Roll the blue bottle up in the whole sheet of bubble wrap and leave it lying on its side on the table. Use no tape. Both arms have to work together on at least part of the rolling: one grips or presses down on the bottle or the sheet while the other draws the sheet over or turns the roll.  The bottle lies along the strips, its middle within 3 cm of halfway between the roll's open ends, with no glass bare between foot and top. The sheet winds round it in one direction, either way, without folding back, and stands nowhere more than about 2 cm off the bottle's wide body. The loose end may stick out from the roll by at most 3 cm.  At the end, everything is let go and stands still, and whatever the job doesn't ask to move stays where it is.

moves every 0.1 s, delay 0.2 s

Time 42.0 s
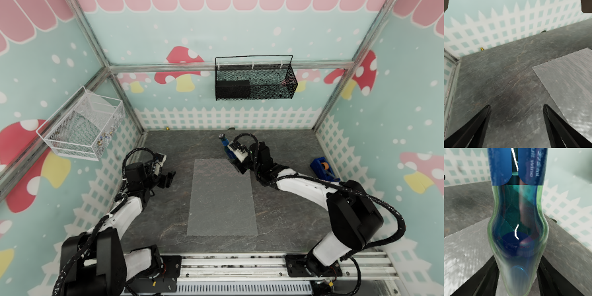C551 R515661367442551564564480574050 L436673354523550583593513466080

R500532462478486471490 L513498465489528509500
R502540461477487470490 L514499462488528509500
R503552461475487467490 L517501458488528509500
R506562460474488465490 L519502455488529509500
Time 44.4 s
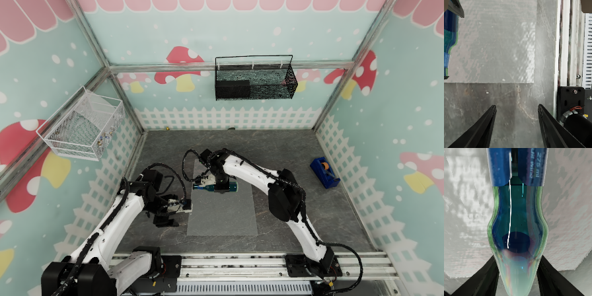C551 R503689342503600504499496600050 L456679302545589501504499400064

R514500488495500494490
R510500491496500496490
R507499494497500497490
R504499497
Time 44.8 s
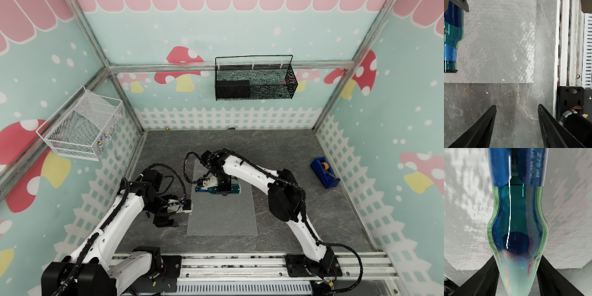C551 R506689339508600500499500600050 L456679302545589501503499400064

R502499499
hold
hold
hold
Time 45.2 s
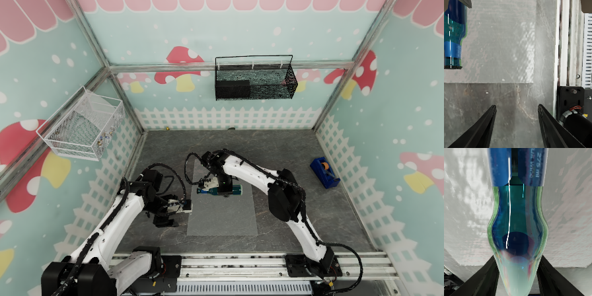C551 R508689338510599498499502600050 L456679302545589501503499400064

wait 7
R500505500
R501511499
R501515498501501501490
R502517497
R500513498
R497507501
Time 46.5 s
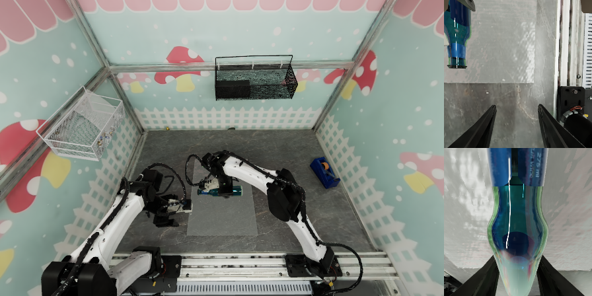C551 R509692337511599497499503600050 L456679303545589501503500400064

R496504502502501502490
R497504501
R499503499
R499503499
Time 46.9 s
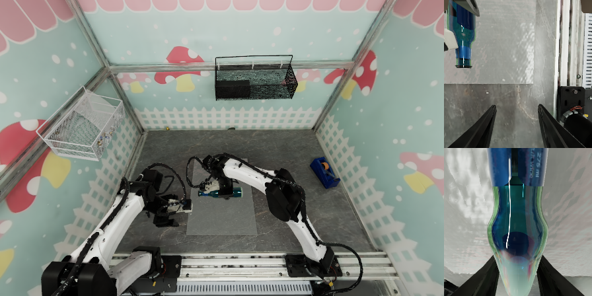C551 R509695337511599498499502600050 L456679303545589501503500400064

R500503499501501501514
R499503499501501501507
R500503499
R501503497
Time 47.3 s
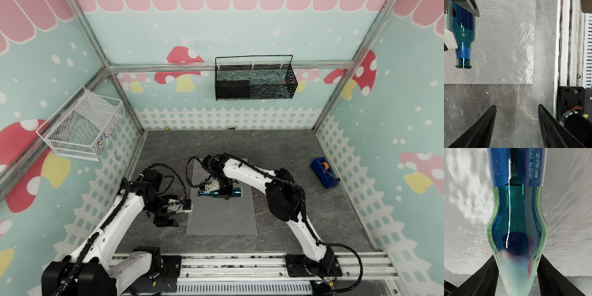C551 R508695337510599498498502600056 L456679303545589501503500400064

R500502498
hold
hold
R501499499500500500522
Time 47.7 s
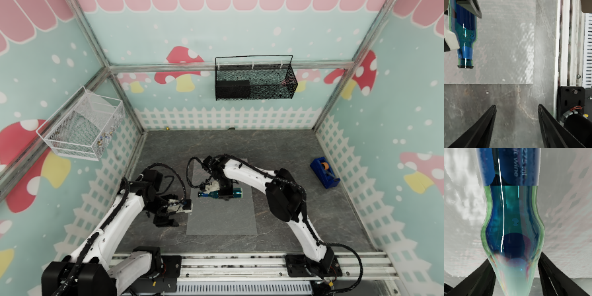C551 R508696337510600498499502600057 L456679303545589501503500400064

R501500499500500500522
R501500499500500500512
hold
hold
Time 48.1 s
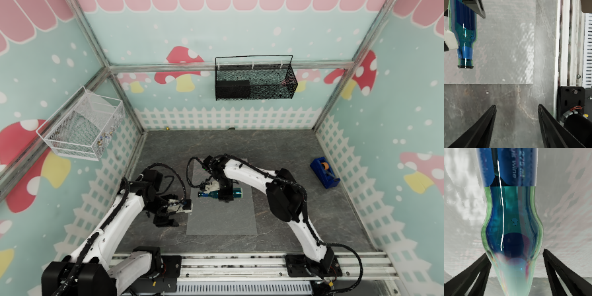C551 R508696337509600499499501600078 L456679303545589501503500400064

hold
R500494500
R500487500
R500475500
R499463500
R500460500
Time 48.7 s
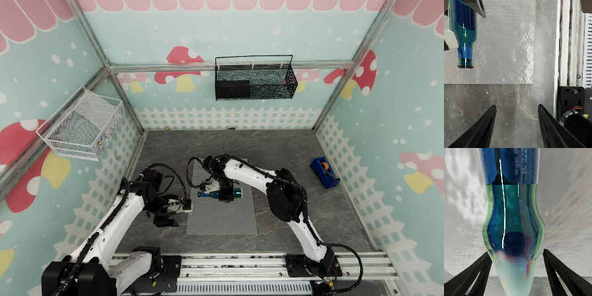C551 R509695337509600499499502600078 L456679303545589501503500400064

R502462498
R511473494500504501490
R518482491502507504490
R531487487507514511484 L502500500
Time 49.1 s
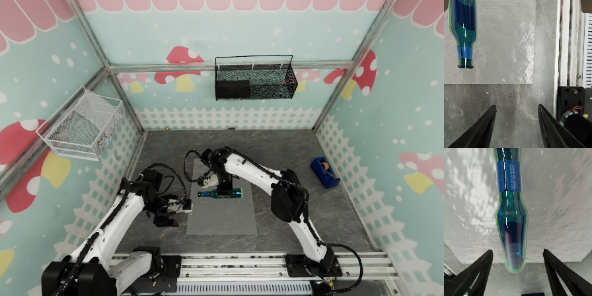C551 R507684338507600501500499600077 L456679303545589501503500400064

R535488491514521519489 L503502500500500501500
R533488494520527527484 L507504501500500503500
R524488500525530533489 L509507501500499505500
R511490502527530535484 L511511502500498508505
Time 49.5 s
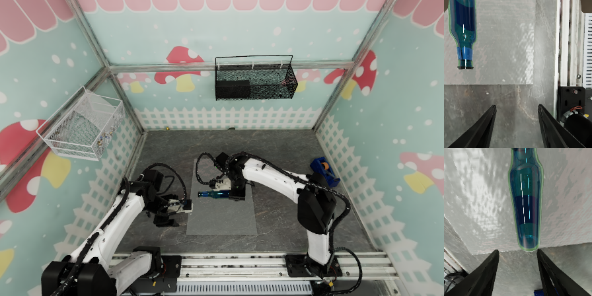C551 R522681329502600505513495599057 L457679303545589501502500400064

R502491503527529535489 L511515503499496510505
R490491503526527533486 L512519503499495513506
R483491501524525531492 L512520505499494514500
R478492496523524530488 L513521506501493515500
